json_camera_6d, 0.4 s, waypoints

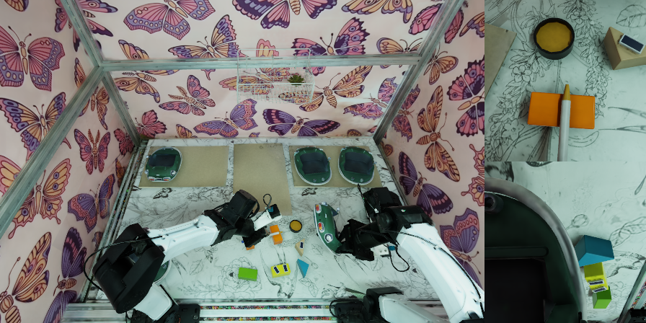R 290 257 751, -43 52 74, -13 77 -62, 20. L 75 232 836, 65 32 69, 31 72 -62, 24. Camera 883, -2 -63 -77
{"right": {"position": [0.290, 0.257, 0.751], "rotation": [0.895, 0.364, 0.258, -0.134, 0.770, -0.623], "gripper": 0.020}, "left": {"position": [0.075, 0.232, 0.836], "rotation": [0.695, -0.617, -0.370, 0.309, 0.721, -0.620], "gripper": 0.024}}

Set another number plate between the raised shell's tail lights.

{"right": {"position": [0.290, 0.257, 0.751], "rotation": [0.895, 0.364, 0.258, -0.134, 0.771, -0.623], "gripper": 0.000}, "left": {"position": [0.082, 0.259, 0.820], "rotation": [0.545, -0.836, 0.068, 0.719, 0.424, -0.551], "gripper": 0.024}}
